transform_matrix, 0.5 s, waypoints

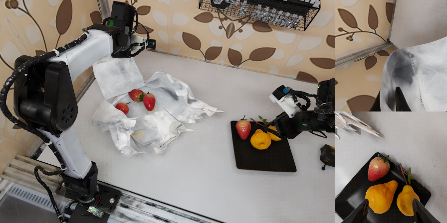R 367 -212 119, 35 48 -80, 79 -61 -2, 62. L 475 369 227, 68 41 -61, -61 -15 -78, 13. Camera -117 3 710, 57 18 -80, 30 -95 0
right matrix: 0.501 0.791 0.351 0.367 0.628 -0.612 0.480 -0.212 0.595 -0.020 -0.804 0.119; gripper: 0.062
left matrix: 0.408 -0.613 0.676 0.475 -0.900 -0.150 0.408 0.369 -0.149 -0.776 -0.613 0.227; gripper: 0.013

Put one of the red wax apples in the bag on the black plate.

right matrix: 0.313 0.877 0.365 0.242 0.558 -0.480 0.677 -0.033 0.769 -0.008 -0.640 0.133
left matrix: 0.409 -0.613 0.676 0.475 -0.900 -0.150 0.408 0.369 -0.149 -0.776 -0.613 0.226; gripper: 0.006
